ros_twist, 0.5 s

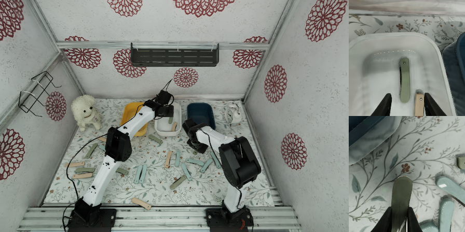R 332 -203 49, 24 -24 -94, -65 -76 3, 22. L 557 -29 88, 56 -27 -79, -18 -96 20, 43. Camera -125 -53 879, 64 -1 -77, -1 -100 1

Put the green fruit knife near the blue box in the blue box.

right_twist: {linear: {x: 0.052, y: -0.013, z: 0.090}, angular: {x: -0.08, y: 0.05, z: 0.17}}
right_gripper: {position: 0.000}
left_twist: {linear: {x: -0.131, y: -0.020, z: 0.030}, angular: {x: 0.13, y: 0.14, z: 0.01}}
left_gripper: {position: 0.044}
